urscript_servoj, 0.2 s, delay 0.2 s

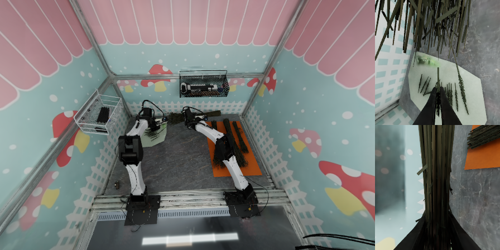R joints 36 141 130 -30 45 107, 576 -47 166, 83 -29 -47, -52 -10 -85, 36. L joints -2 119 99 -38 15 69, 524 253 114, 50 -26 -83, -85 -33 -41, 6. Camera -126 55 884, 65 -4 -76, -5 -100 2
servoj([0.6196, 2.4602, 2.2625, -0.5289, 0.7892, 1.8678]) # right
rq_move(156) # right
servoj([-0.0263, 2.0845, 1.7218, -0.6594, 0.2547, 1.2106]) # left
rq_move(238) # left

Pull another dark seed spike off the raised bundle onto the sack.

servoj([0.6212, 2.4620, 2.2666, -0.5281, 0.7926, 1.8738]) # right
rq_move(255) # right
servoj([0.0691, 2.0648, 1.6803, -0.6621, 0.2764, 1.2938]) # left
rq_move(255) # left
